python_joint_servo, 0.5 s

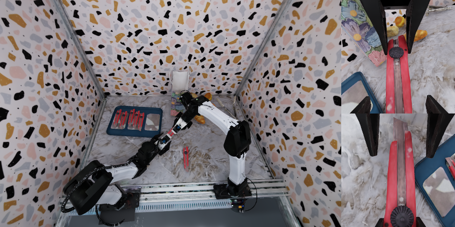R joints 29 116 107 -69 -30 -110, 337 -20 158, -9 52 -85, 63 69 36, 33. L joints -44 80 20 46 -4 22, 283 46 142, 74 -63 -23, -66 -65 -37, 62. Camera -113 73 882, 61 -8 -79, -9 -100 3
right.servo_j([0.504, 2.033, 1.862, -1.200, -0.530, -1.917])
right.gripper.move(0.033)
left.servo_j([-0.774, 1.392, 0.352, 0.801, -0.076, 0.381])
left.gripper.move(0.062)

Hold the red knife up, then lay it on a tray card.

right.servo_j([0.504, 2.033, 1.861, -1.200, -0.530, -1.917])
right.gripper.move(0.000)
left.servo_j([-0.774, 1.392, 0.353, 0.794, -0.075, 0.382])
left.gripper.move(0.022)
